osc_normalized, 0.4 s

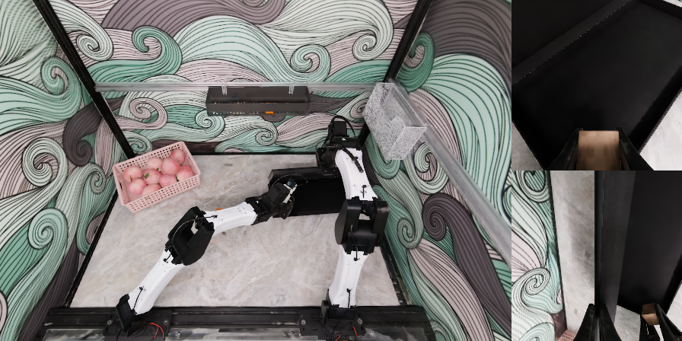R 497 -322 192, 46 5 -88, -88 -9 -47, 4. L 423 -198 47, 57 -51 -65, -66 -75 0, 29. Camera -124 -68 902, 65 0 -76, 0 -100 0

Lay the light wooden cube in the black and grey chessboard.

[-0.002, -0.001, 0.000, 0.000, 0.000, 0.000, 0.99, 0.081, -0.105, -0.235, -0.009, -0.014, -0.092, 0.50]
